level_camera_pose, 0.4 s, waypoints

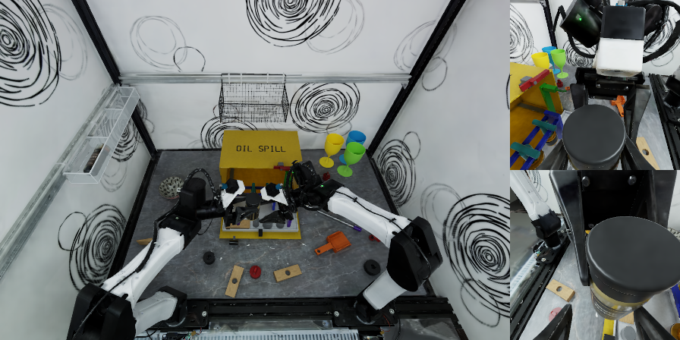R 29 668 375, -89 41 -17, -19 -1 98, 61. L -6 626 380, 94 21 28, 29 -2 -96, 45. Camera 901, 1 77 64, 100 -1 0
R507667344411541483481499598061 L498657345594521528529498404045

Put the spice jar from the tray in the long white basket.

R527665345413550495499508600060 L472642356572520567568504426035
